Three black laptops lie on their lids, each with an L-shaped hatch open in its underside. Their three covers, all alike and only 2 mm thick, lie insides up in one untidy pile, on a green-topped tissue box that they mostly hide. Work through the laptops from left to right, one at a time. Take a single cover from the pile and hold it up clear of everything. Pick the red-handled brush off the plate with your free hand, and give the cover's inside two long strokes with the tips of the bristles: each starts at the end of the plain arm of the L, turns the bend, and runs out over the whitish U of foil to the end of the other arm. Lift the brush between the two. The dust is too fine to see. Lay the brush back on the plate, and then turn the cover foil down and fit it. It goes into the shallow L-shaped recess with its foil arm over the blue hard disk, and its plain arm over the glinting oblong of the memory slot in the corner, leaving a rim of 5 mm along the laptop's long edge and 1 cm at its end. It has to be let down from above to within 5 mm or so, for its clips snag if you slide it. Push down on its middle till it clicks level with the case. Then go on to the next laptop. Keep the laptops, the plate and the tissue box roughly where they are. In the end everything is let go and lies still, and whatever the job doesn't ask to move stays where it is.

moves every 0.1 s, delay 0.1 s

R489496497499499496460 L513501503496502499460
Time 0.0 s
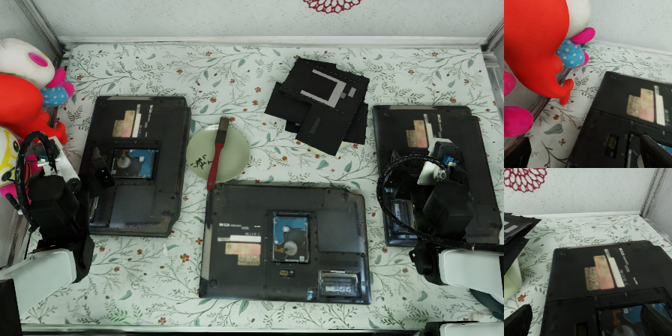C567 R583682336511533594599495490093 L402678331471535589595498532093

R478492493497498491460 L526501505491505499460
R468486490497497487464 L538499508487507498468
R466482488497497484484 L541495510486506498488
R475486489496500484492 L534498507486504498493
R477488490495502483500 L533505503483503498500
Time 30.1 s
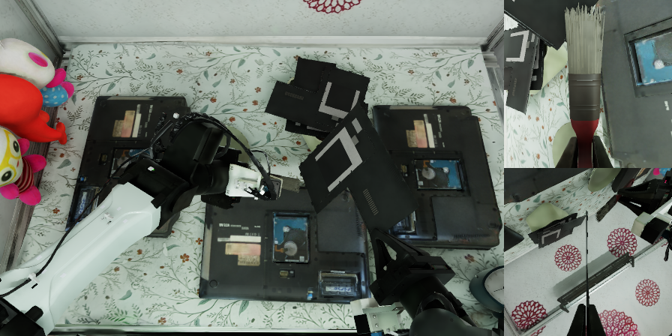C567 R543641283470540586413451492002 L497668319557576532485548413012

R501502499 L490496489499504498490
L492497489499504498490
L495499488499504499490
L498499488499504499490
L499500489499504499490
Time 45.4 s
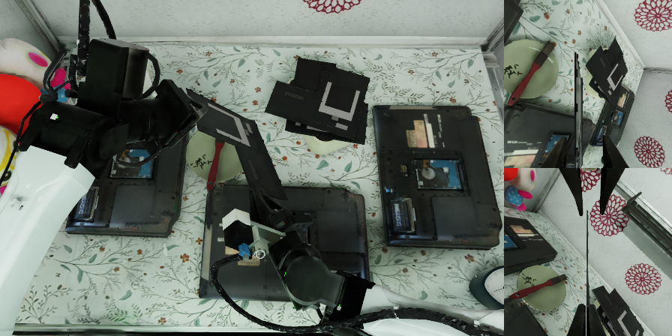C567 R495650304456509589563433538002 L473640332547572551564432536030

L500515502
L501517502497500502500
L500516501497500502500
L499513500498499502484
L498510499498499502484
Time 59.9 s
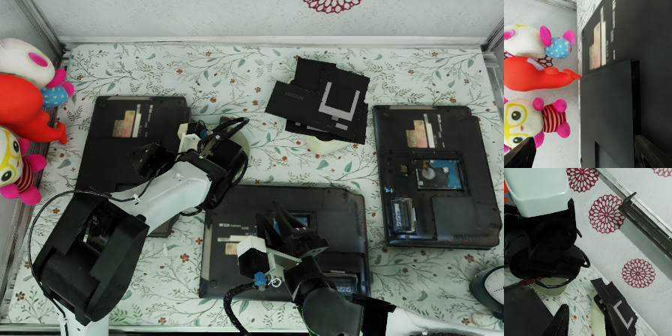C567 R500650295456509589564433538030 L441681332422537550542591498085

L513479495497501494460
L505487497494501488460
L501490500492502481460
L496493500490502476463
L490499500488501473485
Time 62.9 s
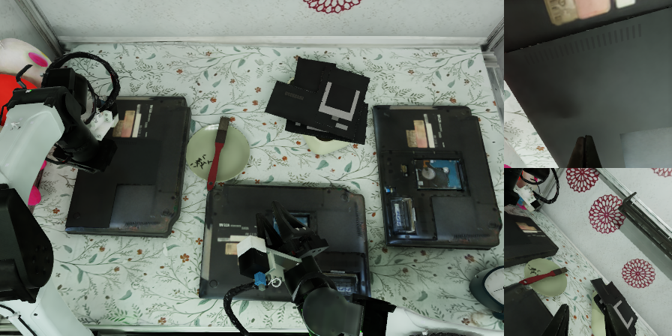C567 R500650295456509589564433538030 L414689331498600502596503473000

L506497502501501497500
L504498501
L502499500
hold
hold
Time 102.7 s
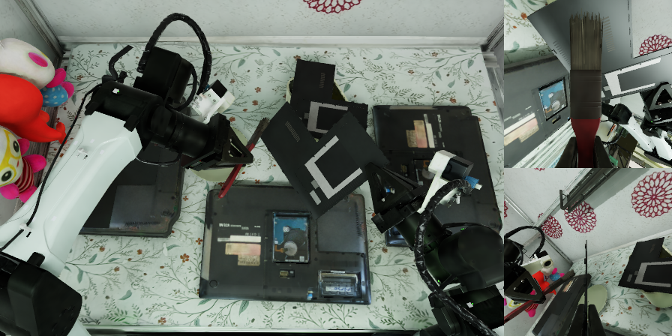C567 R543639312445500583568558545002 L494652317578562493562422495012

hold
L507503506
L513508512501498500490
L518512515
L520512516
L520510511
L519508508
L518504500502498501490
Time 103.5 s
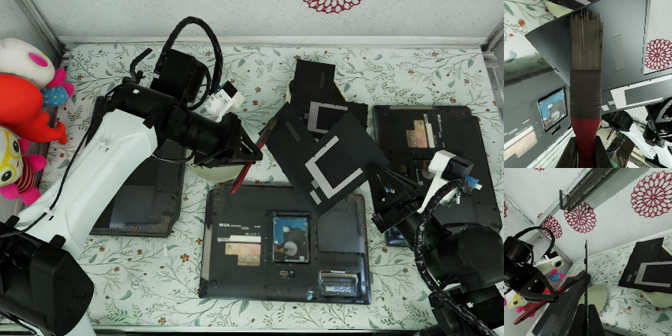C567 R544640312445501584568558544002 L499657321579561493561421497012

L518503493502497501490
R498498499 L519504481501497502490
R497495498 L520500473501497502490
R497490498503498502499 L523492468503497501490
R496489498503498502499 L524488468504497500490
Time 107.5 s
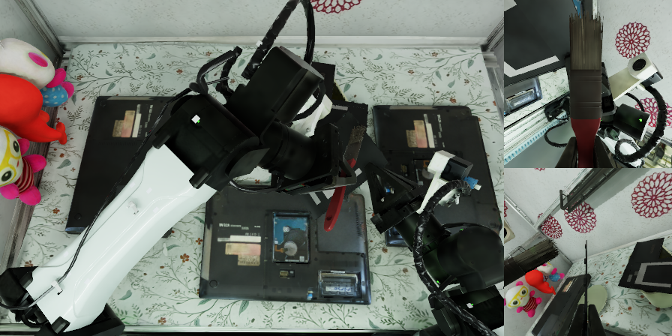C567 R543639311445500583568558545002 L530626298577563495563423496012

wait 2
L489509506502500503490
L478517511504500506490
L467525514506499510490
L459529518507498512490
L457528518508499513490
L457529516508500513490
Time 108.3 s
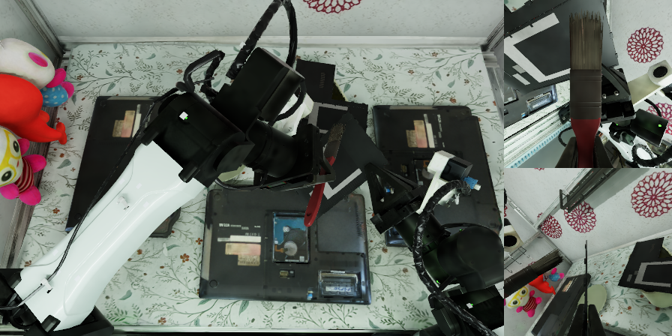C567 R543639311445500583568558545002 L522631301573569499568427494012

L457530515508500514490
L456532515508500514490
L456531516508500514490
L456531516508500514490
L457530516509500514490
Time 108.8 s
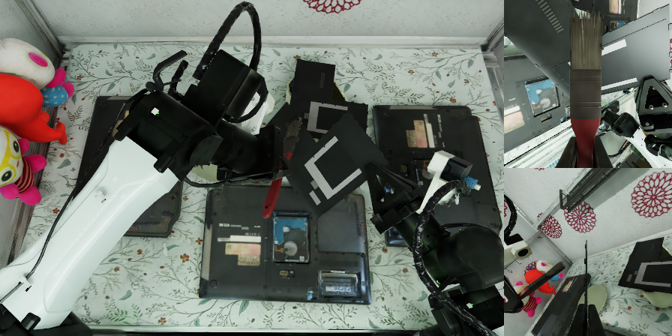C567 R543639311445500583568558545002 L507641308562578507578438490012

L458531517509500515490
L460532519509500514490
L462531520509500514490
L468535523509500514490
L473536526509500514490
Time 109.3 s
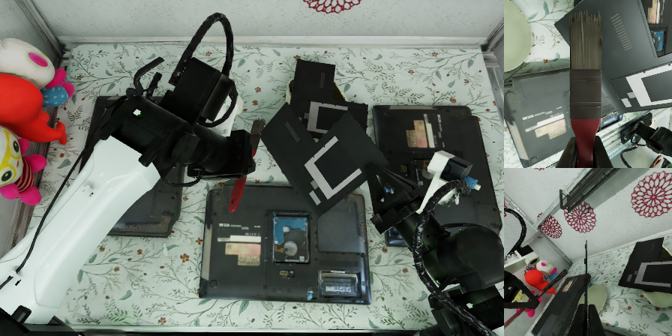C567 R543639311445500583568558545002 L493651314549586515587452487012

L477537527509501513490
L479541529508500513490
L480547530507499514490
L481552531506499515490
L481553532506499516490
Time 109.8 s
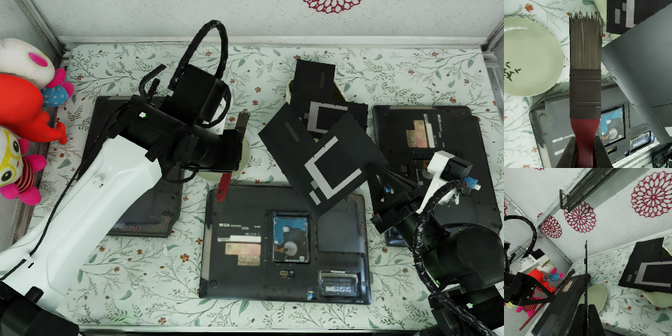C567 R543639311445500583568558545002 L487661323539589525592465483012

L480552532506499515490
L479550532507498515490
L478550531507498515490
L478550531507498515490
L478550530506498515490
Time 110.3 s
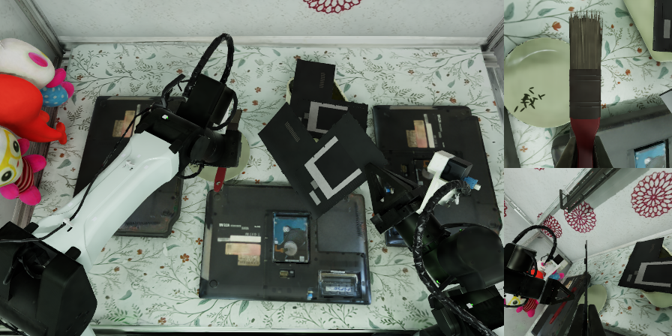C567 R543639311445500583568558545002 L483676334525591534596480482012

L479550527505498514490
L480547522504498513490
L481542517503499512490
L483535513502499510490
L485532508501499508490
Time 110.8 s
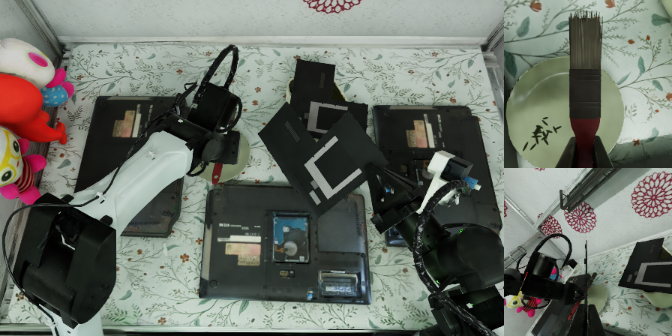C567 R543639311445500583568558545002 L480689343515590541598492483012

L486531504500499507490
L486532500498499506490
L487531499497499506490
L487530498497499506490
L487526497497500506490
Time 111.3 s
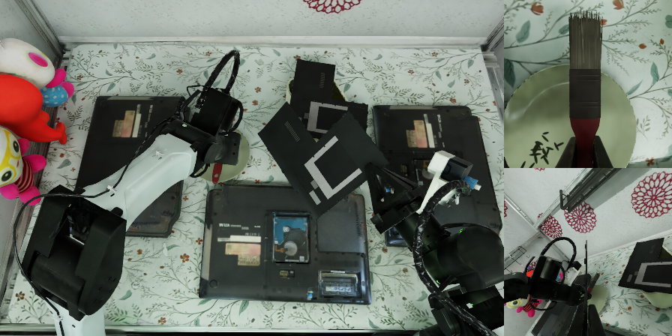C567 R543639311445500583568558545002 L479693345513589544598494483012

L487527496497500506490
L487528496497500505490
L487529495496499505490
L487527495496499505490
L487523495496499505490
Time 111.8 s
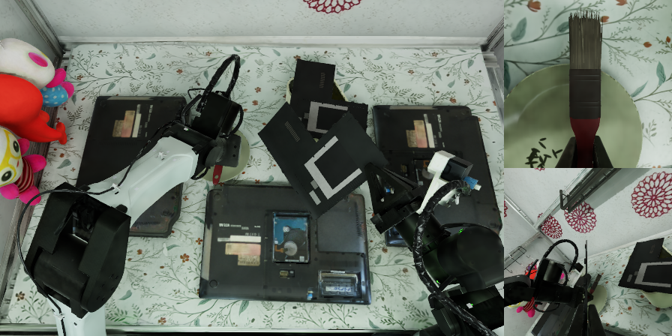C567 R543639311445500583568558545002 L479696346513589544598495483012

L487521495496499505490
L486520495496499505490
L486521494496499505490
L488519495496499505490
L492512496497500504490
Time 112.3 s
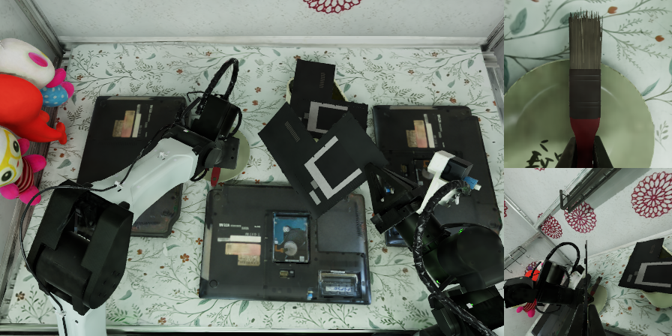C567 R543639311445500583568558545002 L477699345510590543599496484012

L497504499
hold
hold
hold
L499498499
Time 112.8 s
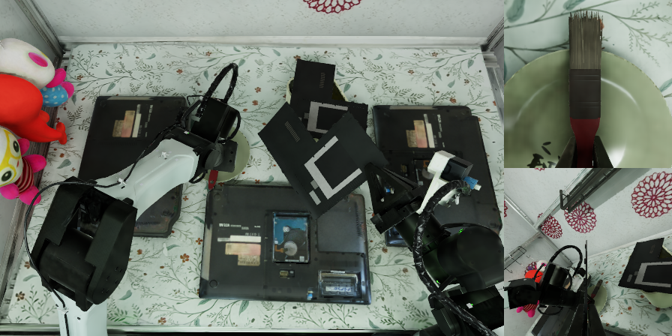C567 R543639311445500583568558545002 L476702345508591541599498483012

hold
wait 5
L501498500500500499514
L501498500500500499508
L501498501501500499506
L502497502
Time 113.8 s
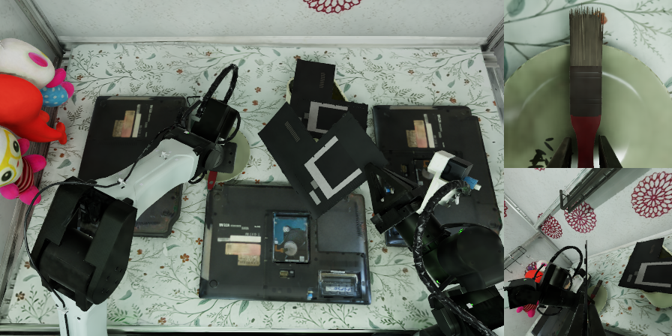C567 R543639311445500583568558545002 L475702344507591540599499483022

L502497503
L502497503
L502497503
L502498502501500499515
L501498501501500499515
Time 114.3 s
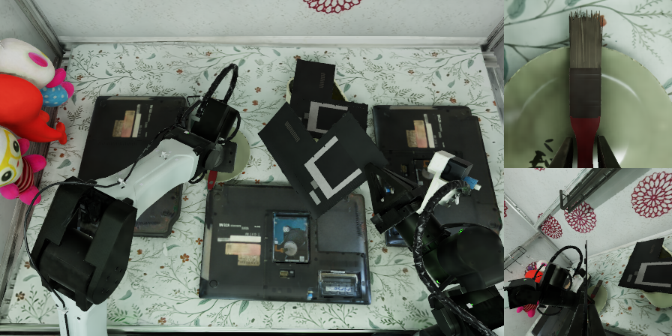C567 R543639311445500583568558545002 L475702344508591541599499483023

L501499500500500499508
hold
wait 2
L499491496499500500500
L498483492498500501500
L499473494499500500500
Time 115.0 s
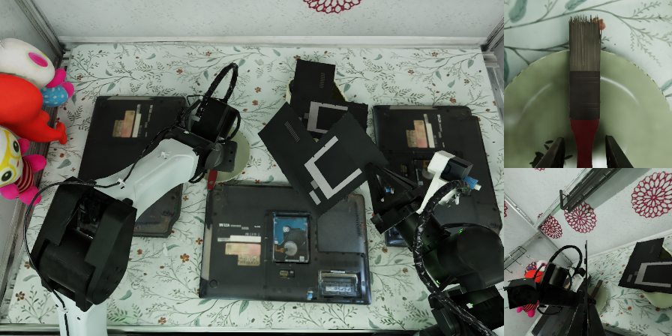C567 R543639311445500583568558545002 L475701344508591541599499483034

L501467496
R497501501499501505499 L501465492502498495500
R493502502497503510499 L500467485503496490500
R490503503496506515499 L499467475503494485500
R488502504495508518499 L499467472503493482500
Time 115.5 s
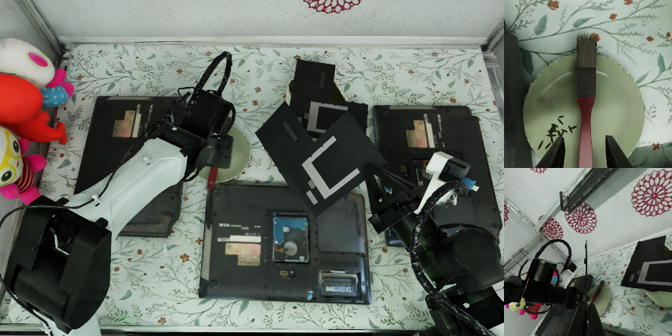C567 R541640311445499584566562543002 L474688341512589544599495485034

R495498505497509516499 L501475480502494484500
R498494506497511518499 L503474481503493482500
R498493506497512520499 L503474480503493480500
R497493505498510518499 L502479480502494483500
R497496506497511519499 L503472481503493482500
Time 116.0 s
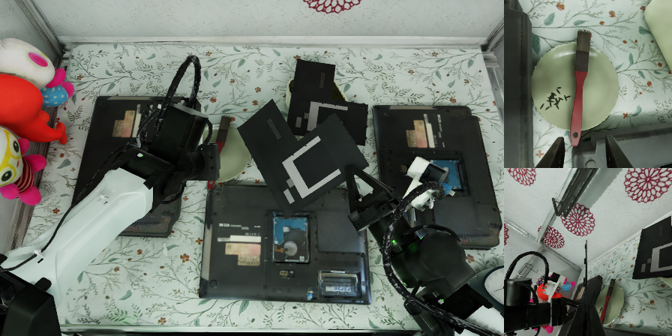C567 R536643313451498587556576533002 L472677330525583550597476492034

R498495506497512521499 L504469481504493480500
R497495505497510519499 L503476482503494483500
R497495505497510520499 L503473480503493481500
R497492505497511521499 L503471480503493480500
R495492504498509519499 L503477482502494483500
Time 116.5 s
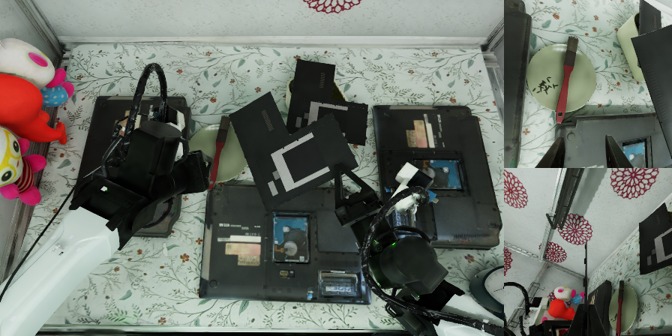C567 R533646314461496592543588522002 L472665322537573558590457497034

R494490506498510520499 L503473481503494482500
R493487507498511522499 L503471480503493481500
R493486506499509520499 L503478481501495483500
R493489505498509521499 L504473480502495482500
R493491505497510522499 L504472479502494480500
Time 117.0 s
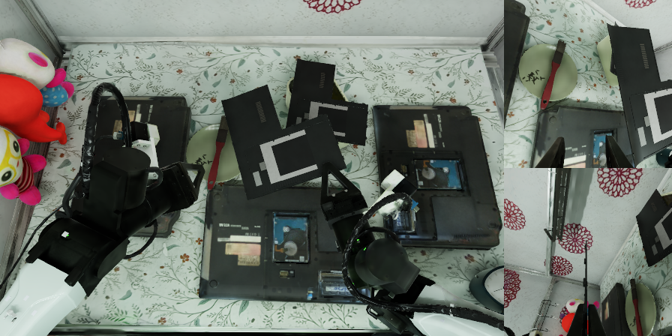C567 R529648316470494595526595514002 L470654313545560566579439502034

R492493505497509519499 L504478480501495483500
R491495505496509519499 L505474479502495482500
R491496505496510520499 L505471478502495481500
R492497504496508518499 L505478481501496484500
R492499504496508517499 L509477483502494482500
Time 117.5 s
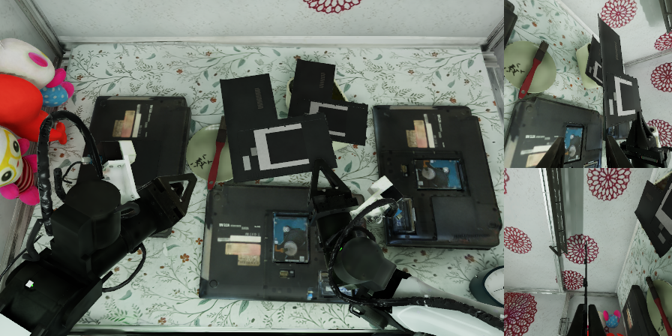C567 R526647317481494598505600508002 L470643303552545572563423503034

R493500504495508516499 L514478485502492480500
R493500503496506511499 L527486493502491479500
R495501502497504506499 L535489503503489479500
R499503501498503501499 L536492512504489481500
R498504500498502499499 L537494517504488481500
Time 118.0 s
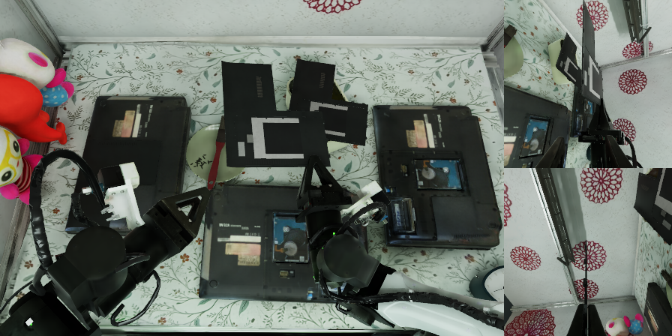C567 R524647318489493599488599505002 L479637296559530575544410501034

R497504500498501498499 L535491517505488481500
R496503500 L533489516506489482500
R496502501 L528485512506490483500
R497502501 L517486510505492487500
L514489508504493489500
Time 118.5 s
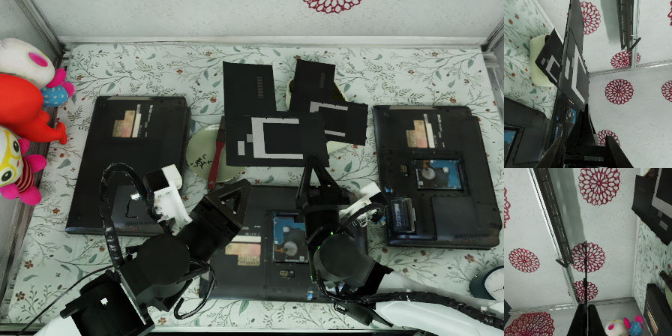C567 R524647318490495599488599504002 L494639300555520581531405502034

L513491507503494490500
L516496505502496492500
L515497504502497493500
L513496504502497493500
L513496503502497494500
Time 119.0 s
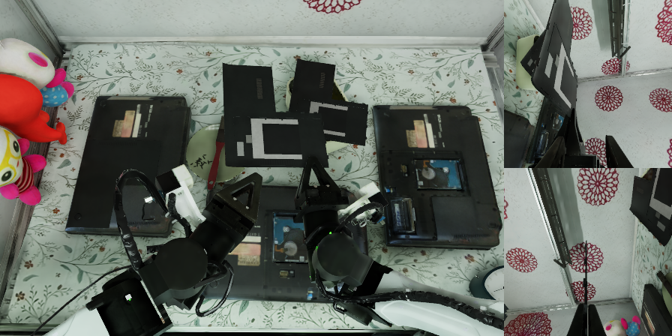C567 R524648318490496599489599503002 L498637302552513584522403501034

L513497503502497495500
L514498502501498495500
L511497502501498495500
L508496502501499496500
L507495501501499497500
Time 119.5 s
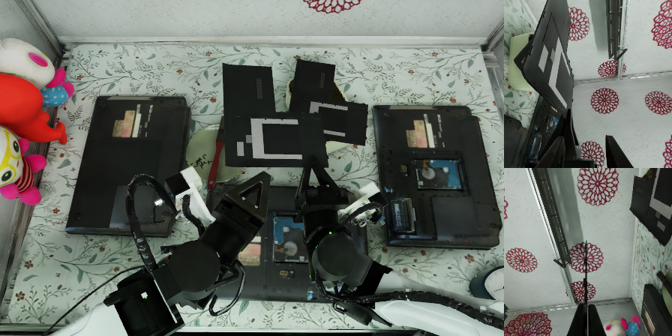C567 R524648318490496599489599503002 L501638302551510585518402500034

L506496501
L506497501
L507497501
L506497501
L504495500
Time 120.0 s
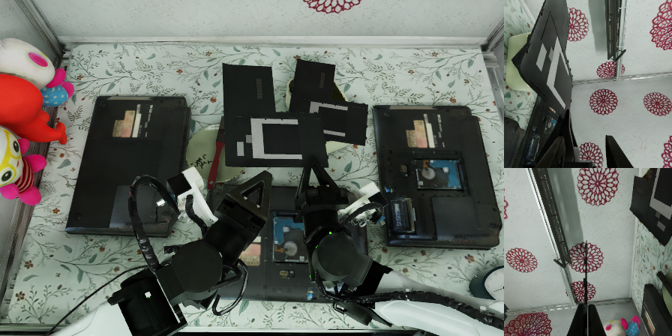C567 R524648318490496599489599503002 L502638302551509586518402500034

L501496500
L501498500
hold
hold
hold
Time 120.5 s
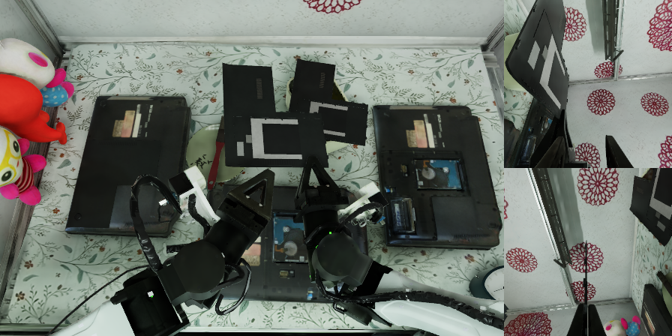C567 R524648318490496599489599503002 L503637303550508586516401499034

hold
L501505503501502498500
L503509505502504496500
L502521509502505496500
L500534512500505498500
L499528509500504499500
L503520510500504500500
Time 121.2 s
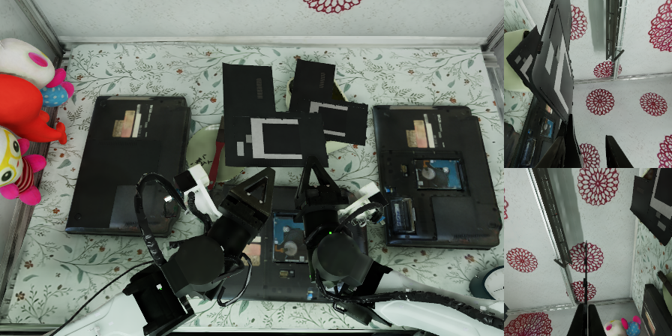C567 R524648318490495599489599503002 L503643306552506585513401499034

L506512511500504499500
L504511511
L506509511500502501494
L507501510500502500494
L507498511
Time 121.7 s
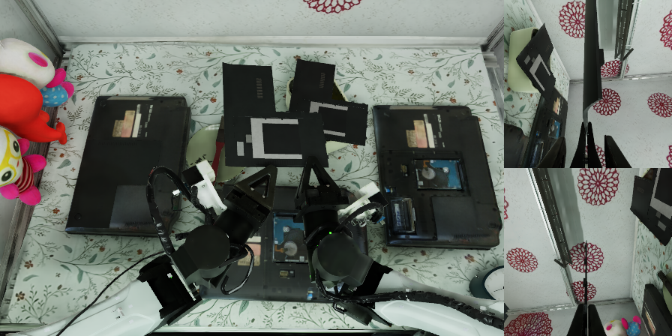C567 R524648318490495599489599503002 L505649310553507584514401500031

L505499511
L502501507
L502503507
L503502507
L504502509
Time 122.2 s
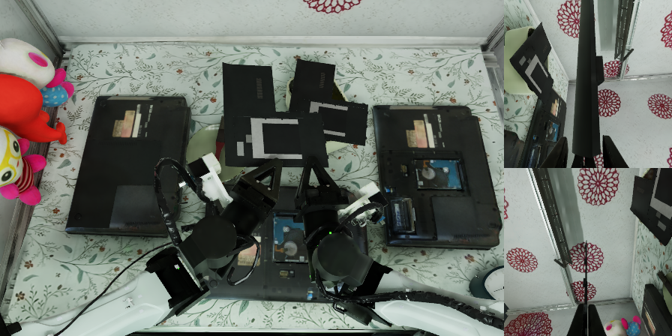C567 R524648318490495599489599503002 L507648313553507584514401500029

L504502509
L502501506500501501484
L500500504500501501484
L499500502500501501491
L499502502
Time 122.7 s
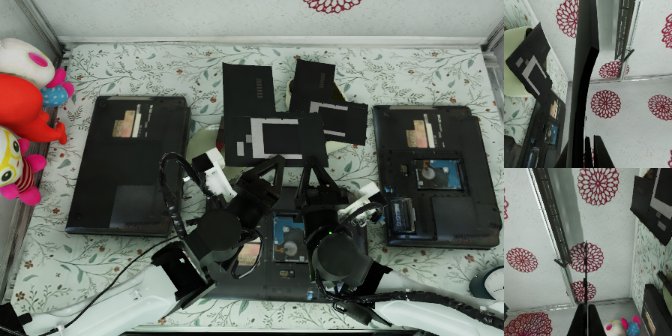C567 R524648318490495599489599503002 L508648315553507584514401500014

L499502501
L499502501
L499502501500501501486
L499502501500501501486
hold
hold
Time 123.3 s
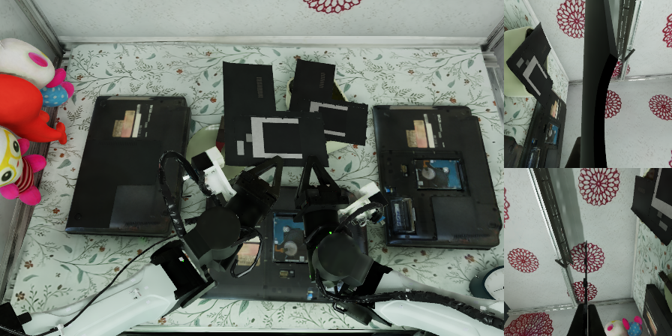C567 R524647318490495599489599504002 L508649316553507584514401500002

hold
hold
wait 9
R500501500500500499514
R500501499500500499513
R501501500500500499510
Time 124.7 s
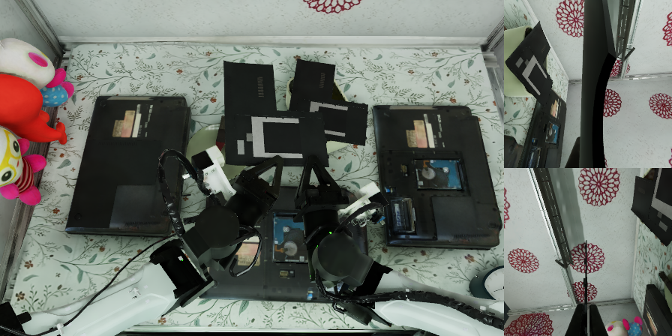C567 R524647318490495599489599504009 L508649316554507584514401499002

R501501500 L501501498
L501501498
hold
R501501500499500500516
R501501500499500500516
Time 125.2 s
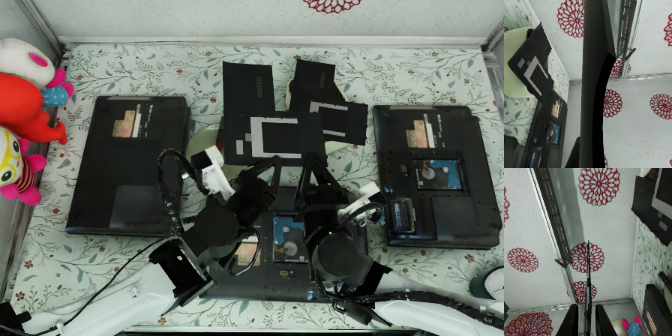C567 R524647318490495599489599504018 L508649316554508584515401500002

R501501500500500500509
hold
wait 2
R502499488
R503499477
R503498468
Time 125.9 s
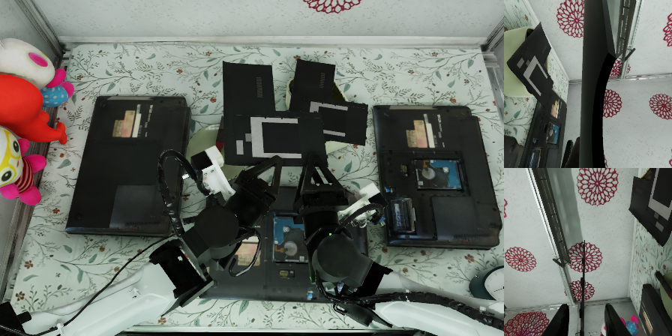C567 R524649317489496599491600503030 L508649316554507584514401499002

R506495466
R522493478500504501500
R537492489500505500500
R535493498499505499500
R536495501499503498500 L500500500505500508498
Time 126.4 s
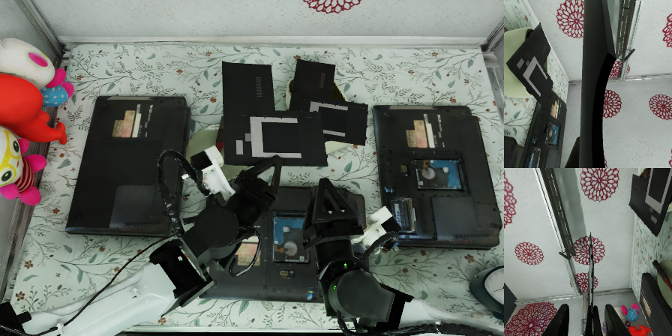C567 R529645306487493599487599505030 L508649316554507584514401499002

R535499501498502496500 L500500500511501517498
R542500500498501496500 L500500500515502524498
R529500500498499496500 L500500501513502521498
R527502501497498495500 L500500501517502526498
R527504501495497493500 L500500500521503532498
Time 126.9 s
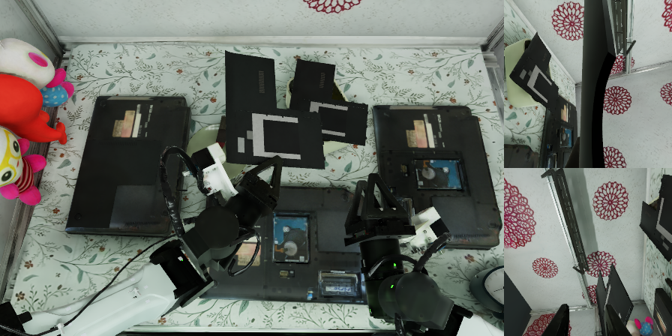C567 R545639306492490599483598508030 L508649316554507584531405489002

R535505501495498493500 L500500501525503538498
R526504499496497495500 L500499501521503532498
R523508500494496494500 L500499500522503534498
R523511501493495493500 L500499500523503536498
R532504500494496496500 L500499500526503540498
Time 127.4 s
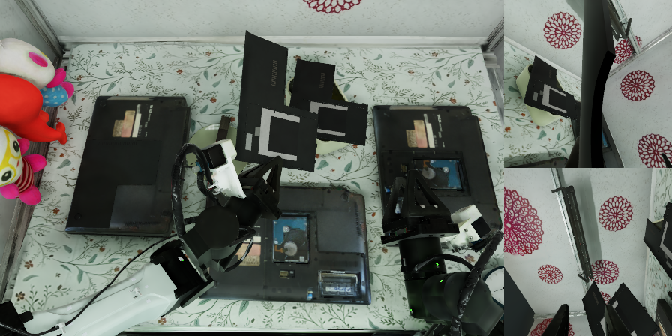C567 R560636306494491599486599508030 L507648317554507584561428467002

R521501499495495497500 L500499500521503533498
R517498498495492498500 L500499500525503540498
R518495498496490499500 L500499500531504548498
R517490497499493500500 L500499500526503541498
R500490496500491501500 L500499500530504547498
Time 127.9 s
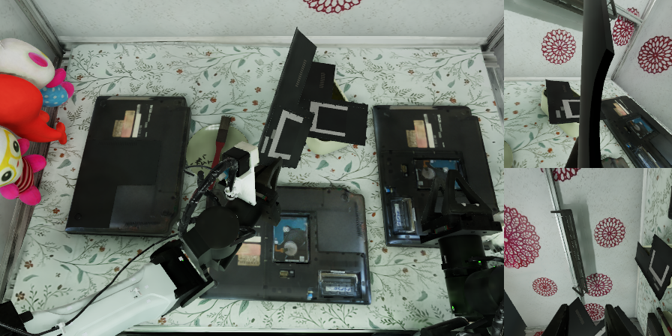C567 R577637306500495600489599505030 L507647317555508583582475449002

R481492497500487501500 L500499500534504553498
R487490497501491501500 L500499501539505561498
R493488497502495501500 L500499501541505565498
R496486497503498501500 L500499500543506567498
R499487498503499501500 L500499500543506568498
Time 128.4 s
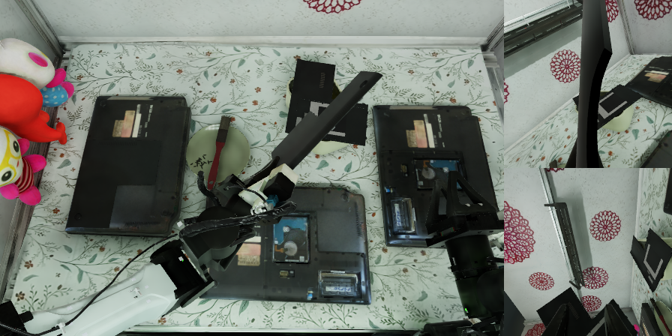C567 R575638306490498599489599501030 L507646316554509583570549449002

R501492499 L500499500544506568498
R501497500 L500499500544506568498
L500499500540505562498
R502499500 L500499500536505557498
R502499500 L500508489525508540498
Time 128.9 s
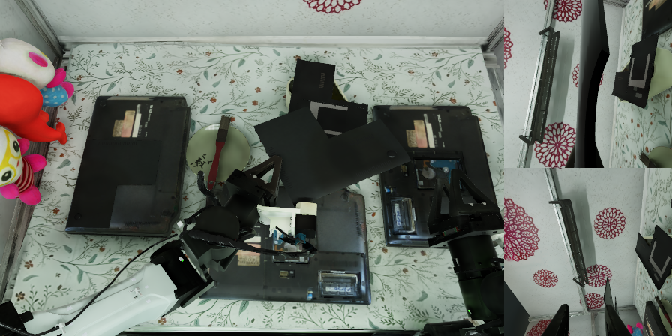C567 R575635306489496599488599503030 L509645316554510584505599486002

L501518477514511525498
L501524467505514514498
L503518462502517506498
L505508462502518501498
L506507462501518498498
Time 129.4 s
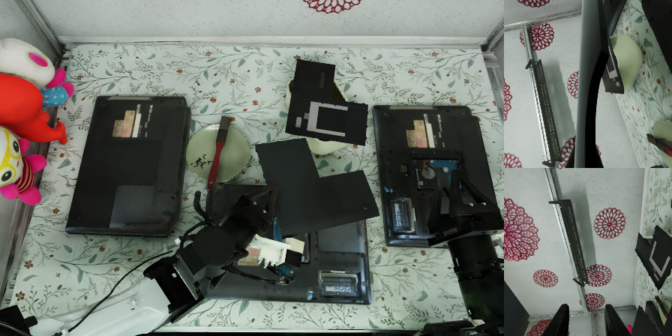C567 R575635306489496599488599503030 L508658306560520578471596498002

L508510461500518498498
L508511462499518498498
L507502473500513497498
L506499478501511496498
L506498481502510495498
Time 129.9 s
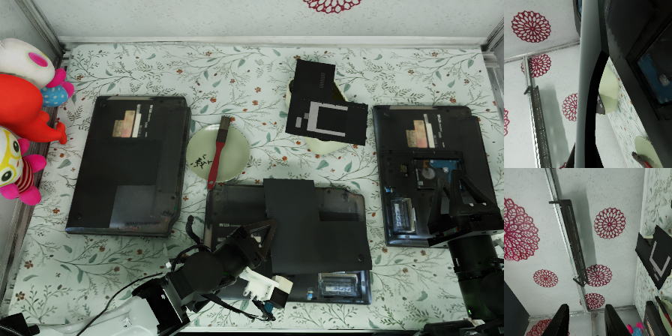C567 R575635306489496599488599503030 L508668293571525566468595499002

L505502481501510496498
L505504483500509497498
L506503486500508498498
L506503490501507498498
L505503493501505498498
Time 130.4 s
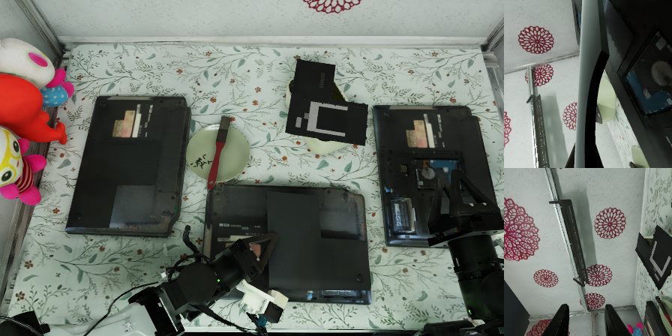C567 R575635306489496599488599503030 L509671288576525560469595501002

L505504494501504498498
L504503495501504497498
L504502496501504497498
L504500496501504497498
L504496497501503497498
